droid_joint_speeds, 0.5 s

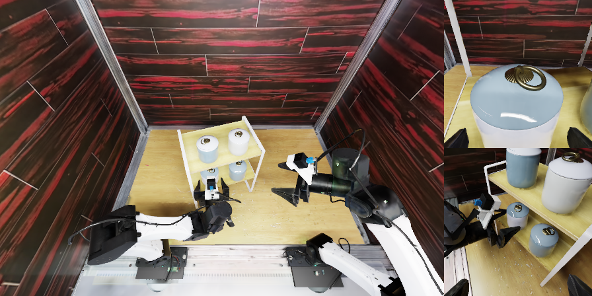R joints 24 48 71 -53 -37 -22, 165 -118 371, 38 83 -40, 91 -41 3, 86. L joints -71 74 27 28 -77 -19, 243 108 200, 99 11 -10, 11 -99 -2, 85. Camera -114 59 876, 62 0 -78, 0 -100 0

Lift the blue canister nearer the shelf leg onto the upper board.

[1.15, 0.45, -0.04, 0.89, 2.02, 0.52, 0.00, -0.37, 0.50, 0.51, -0.18, -0.09, -0.19, 0.00]
